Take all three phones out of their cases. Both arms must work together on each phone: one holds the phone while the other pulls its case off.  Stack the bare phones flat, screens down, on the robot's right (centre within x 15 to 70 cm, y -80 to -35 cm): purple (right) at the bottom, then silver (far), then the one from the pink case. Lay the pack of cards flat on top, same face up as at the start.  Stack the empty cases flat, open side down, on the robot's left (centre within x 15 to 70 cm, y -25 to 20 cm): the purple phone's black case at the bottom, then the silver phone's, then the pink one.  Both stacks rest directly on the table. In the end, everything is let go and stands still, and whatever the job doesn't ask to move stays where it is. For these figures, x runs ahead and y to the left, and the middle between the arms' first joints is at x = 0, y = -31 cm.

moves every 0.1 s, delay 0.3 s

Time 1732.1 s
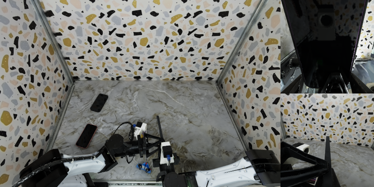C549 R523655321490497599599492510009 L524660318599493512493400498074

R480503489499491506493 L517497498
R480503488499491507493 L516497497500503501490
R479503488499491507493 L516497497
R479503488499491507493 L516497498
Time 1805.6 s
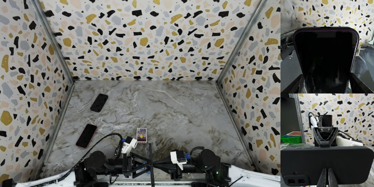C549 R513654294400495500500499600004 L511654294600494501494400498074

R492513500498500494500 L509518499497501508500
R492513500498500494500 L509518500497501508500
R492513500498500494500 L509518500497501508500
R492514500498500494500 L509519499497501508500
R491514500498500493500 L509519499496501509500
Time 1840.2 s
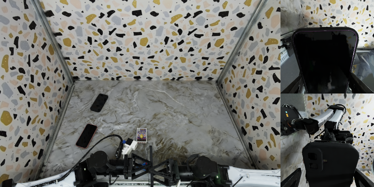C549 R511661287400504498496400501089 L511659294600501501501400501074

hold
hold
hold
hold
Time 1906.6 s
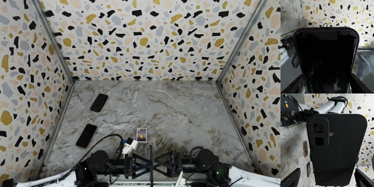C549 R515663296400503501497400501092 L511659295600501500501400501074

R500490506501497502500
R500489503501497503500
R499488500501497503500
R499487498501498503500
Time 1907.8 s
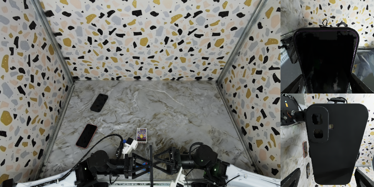C549 R515662299400503499497400501092 L511659295600501500501400500074

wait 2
R497500500
R495501500
R493501501
R492500501
R491501500
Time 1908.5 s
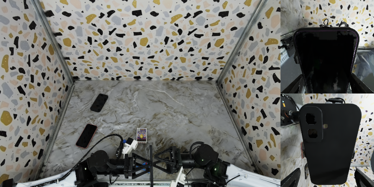C549 R515660299400501498499400501092 L511659295600501500501400500074

R490500500
R493499501
R496499502
R498500502
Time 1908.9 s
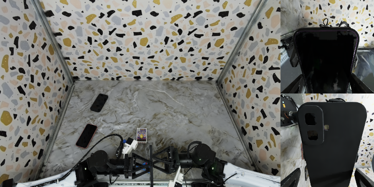C549 R512661299400502497498400501092 L511659295600501500501400500074

R498500501
R498501501
R498502501
R499502501
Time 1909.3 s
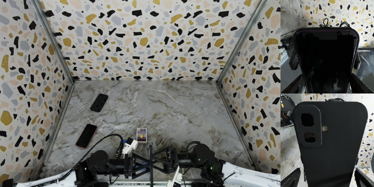C549 R511661299400501497499400501092 L511659295600501500501400500074

R499502501
hold
hold
hold
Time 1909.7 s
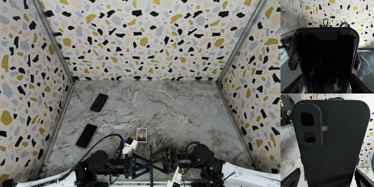C549 R511661299400502498498400501092 L511659295600501500501400500074

hold
hold
R500500500500500500460
R500500500500500500460
R500502500500500499476
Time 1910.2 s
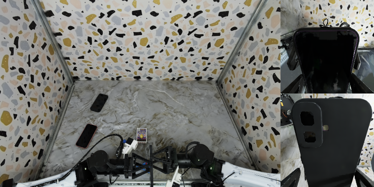C549 R511661299400502499498400501092 L511659295600501500501400500074

R500502500500500499477
R500502500500500499477
R500502500
R500502500
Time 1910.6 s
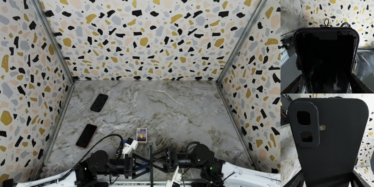C549 R511660299400501499499400501074 L511659295600501500501400501074

R500502500
R500502500
R500502500
R500502500
R500502500
hold
R500502500
R500502500
R500502500
R500502500
R500502500
R500502500
R501502500 L500500500500500500514
R500502500 L500500500499500500512
L500500500499500500509
L500502500
L500502500
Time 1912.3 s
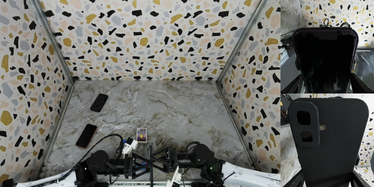C549 R511661299400502499498400500074 L511659295600500500500400500081

L500502500
L500502500
hold
L500502500
L500502500
hold
hold
L500502500
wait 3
L500502500
L500502500
hold
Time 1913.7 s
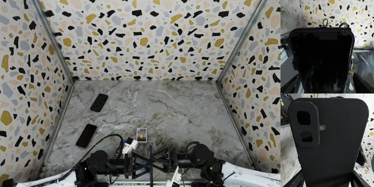C549 R511661299400502499498400501074 L511659295600500501500400501086

R501499506 L500502505
R500499512 L500501510
R500499517 L500501509
R500496518 L500498503
R500491516502497503490 L500494496502504498500
R500488518503498503490 L501494494502504498500
R500487518503499503490 L501493493502504498500
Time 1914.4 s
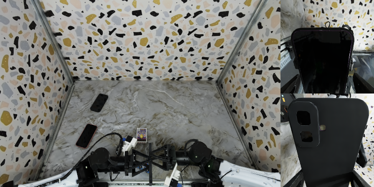C549 R511663303400505500495400503074 L511661299600503504503400503086

R500487517504500504490 L501493493502504498500
R500487514504500504490 L501494494501504498500
R500488511504500504490 L501495495501503498500
R500488512504501504490 L501496496501502498500
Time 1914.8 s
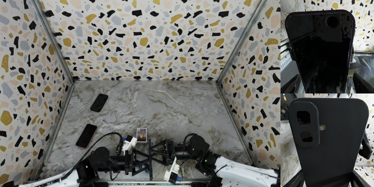C549 R511664308400505498494400505074 L511661299600504504503400503086

R500484511506501505490
R499482513506501505490 L500503500
R499481514506502505490 L500503501
R499480513507502505490 L500505502
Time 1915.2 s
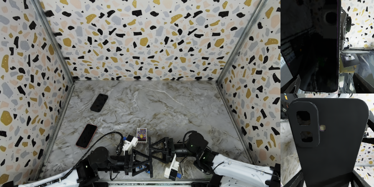C549 R511665310400506497493400506074 L511659298600501500501400501086

R499480511507502506490 L500506502
R499480509507502506490 L500506502
R499481508507502506490 L499506501
R499482508506502505490 L499505501
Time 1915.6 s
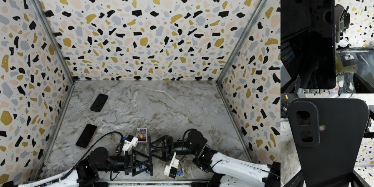C549 R511666312400507496493401507074 L511658297600499500499400500086

R499482507506502505490 L499506501
R499483506506502505490 L500507501
R499488504504502504490 L500508501499500503500
R499490503503502503490 L501508501498500503500
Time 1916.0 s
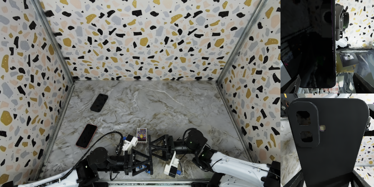C549 R511665313400506496494400506074 L511657297600499501499400500086

R499491503502502503490 L501508501498500503500
R499492503502501502490 L501508501498500503500
R499492503502501502490 L501508501499500503500
R499493503 L500508501499500503500
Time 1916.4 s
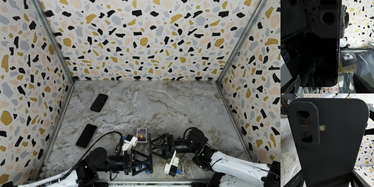C549 R511663313400504496496400503074 L511657297600498501498400499086

R500497502 L500508500499500503500
L500507500
R500502500 L500506500
R500502500 L500507500
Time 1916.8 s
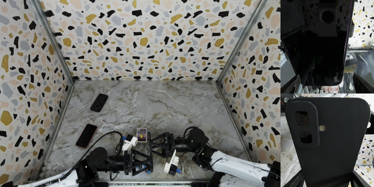C549 R511661314400502497498400501074 L511657298600498501498400500086

R500502500 L500506500
R500502500 L500506500
R500502500 L500506500
L500506500
L500505500
L500505500
L500505499
L500505499
L500505499
L500504500
L500504500
L500504500
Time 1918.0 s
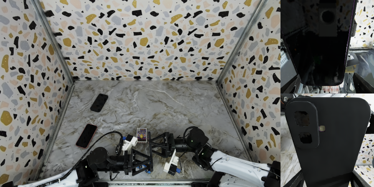C549 R511661314400502497498400501074 L511658298600499501499400500086

L500503499
L500503499
L500503499
L500503499
L500503499
L500503499
L500503499
L500503500
L500503500
L501504499
L501505500
L502507500
L502508500
L502507500
R500497500 L501506500
R500497500 L501505500
R500497500 L501505500
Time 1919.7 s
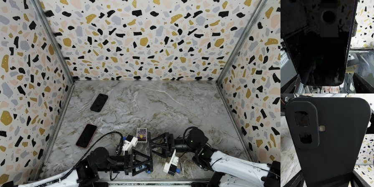C549 R511662314400503498497400501074 L511658298600500501500400500086

R500497500 L501505500
R500497500 L501505501
R500497500 L501505501
R500497500 L501505501
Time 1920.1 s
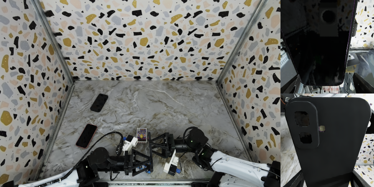C549 R511662314400503498497400501074 L511658297600500501500400500086

R500497500 L501505501
R500497500 L501505501
R500497500 L501505501
R500497500 L501505501
R500497500 L501505501
R500497500 L501505501499500501464
R500497500 L501505501499500501464
L500500501500500499481
R500495500 L500505501
